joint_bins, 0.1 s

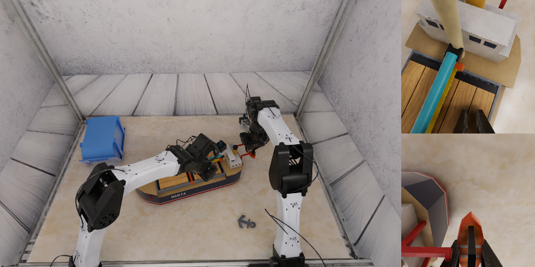R joints 5 126 116 -76 -1 -12, 443 -265 106, 7 2 -100, 28 -96 0, 25. L joints -49 119 95 -32 2 3, 347 -99 103, 35 -45 -83, -79 -61 0, 10. Camera -136 -49 865, 66 -1 -75, -2 -100 -1

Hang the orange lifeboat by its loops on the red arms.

128 128 127 128 128 128 41 128 128 128 128 128 128 24
